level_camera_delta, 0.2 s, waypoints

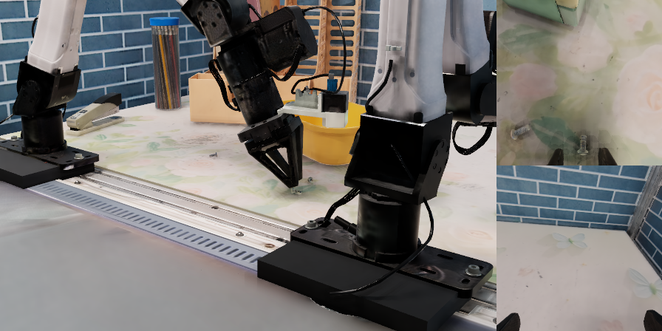R 392 174 849, 70 19 69, 71 -15 -68, 94. L 61 269 822, 41 91 -13, -28 -1 -96, 24. Camera 296, 0 30 96, 100 0 0

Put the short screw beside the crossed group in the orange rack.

R500500500500500500500 L501497499500500499501
